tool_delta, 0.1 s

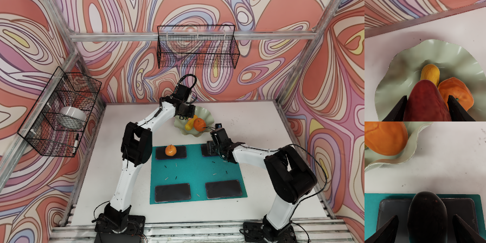R 171 838 506, -4 77 64, 100 -1 8, 72. L 28 770 676, 31 80 51, 93 -15 -33, 53. Camera 888, -1 78 62, 100 1 0

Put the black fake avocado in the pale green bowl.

R494501511501498499459 L499495534499498500479
